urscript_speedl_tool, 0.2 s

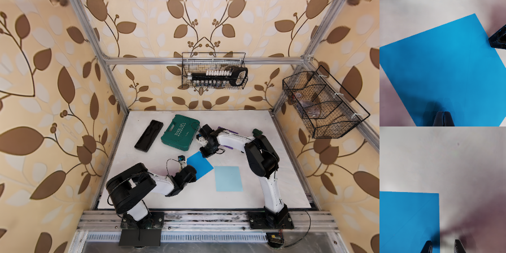R 86 867 471, -21 98 7, 82 14 56, 22. L -5 867 363, 31 71 64, 91 -41 2, 0. Camera 883, -1 78 63, 100 1 0

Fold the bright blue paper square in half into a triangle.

speedl(in_tool([0.001, 0.000, -0.002, 0.00, 0.00, 0.00]), a=5) # right
rq_move(194) # right
speedl(in_tool([0.000, 0.000, 0.000, 0.00, 0.00, 0.00]), a=5) # left
rq_move(255) # left
